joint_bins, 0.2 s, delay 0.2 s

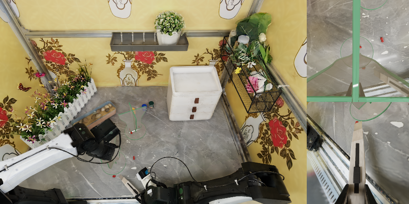R joints 88 63 18 -1 12 53, 43 -23 64, 23 67 -70, 59 -67 -45, 25. L joints -51 78 66 -67 -9 -32, 192 118 164, 25 -5 -97, -28 -96 -3, 5. Camera -138 -71 894, 64 -2 -76, -2 -100 1

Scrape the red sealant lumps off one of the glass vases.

129 129 128 129 129 129 0 139 126 126 130 140 165 0
